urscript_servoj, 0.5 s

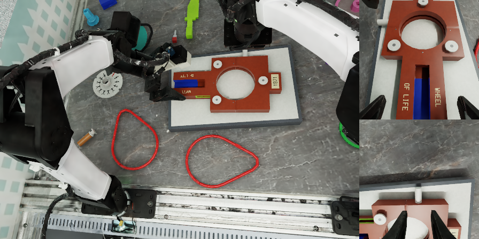R joints 39 130 118 -66 9 37, 400 -19 104, 26 -1 -97, -1 -100 0, 32. L joints -7 104 63 -41 45 81, 320 148 77, 2 -71 -71, -100 -1 -1, 93. Camera -1 3 712, 31 21 -93, 7 -98 -20
servoj([0.6741, 2.2708, 2.0623, -1.1547, 0.1563, 0.6522]) # right
rq_move(166) # right
servoj([-0.1297, 1.8164, 1.1016, -0.7198, 0.7863, 1.4051]) # left
rq_move(0) # left

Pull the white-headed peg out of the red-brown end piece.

servoj([0.6733, 2.2733, 2.0573, -1.1440, 0.1558, 0.6484]) # right
rq_move(165) # right
servoj([-0.1369, 1.8199, 1.1017, -0.7256, 0.7944, 1.4001]) # left
